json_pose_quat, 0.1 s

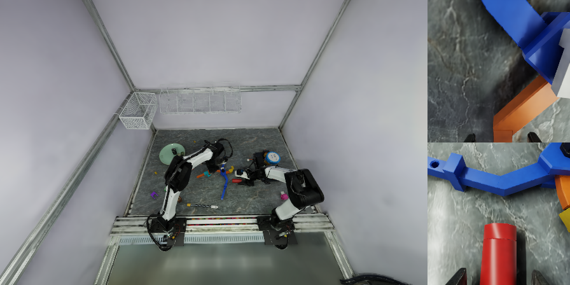R 248 -129 24, 4 72 -69, 100 -6 0, 48. L 327 53 29, 1 -1 -100, -92 -40 -1, 36. Camera -108 38 889, 62 0 -78, -2 -100 -1
{"right": {"position": [0.248, -0.129, 0.024], "rotation": [0.271, -0.670, -0.629, -0.287], "gripper": 0.048}, "left": {"position": [0.327, 0.053, 0.029], "rotation": [0.000, -0.837, 0.548, -0.007], "gripper": 0.036}}

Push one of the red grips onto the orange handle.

{"right": {"position": [0.249, -0.130, 0.018], "rotation": [0.263, -0.678, -0.629, -0.277], "gripper": 0.049}, "left": {"position": [0.326, 0.054, 0.025], "rotation": [0.002, -0.837, 0.548, -0.002]}}
